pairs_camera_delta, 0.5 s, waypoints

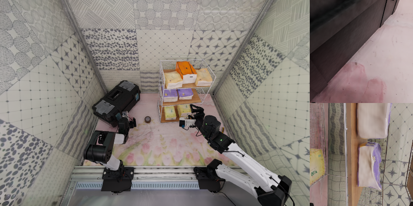R 231 54 731, -27 -59 76, -6 -78 -62, 92. L -224 139 955, -7 -38 92, 100 -8 4, 93. Camera 892, 1 -63 -77

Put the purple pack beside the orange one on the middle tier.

R: position x=+6 y=-11 z=-12 rotation rx=+3.7 ry=+0.3 rz=+2.1 grip=+1 | L: position x=+0 y=+0 z=+0 rotation rx=+0.1 ry=-0.1 rz=+0.0
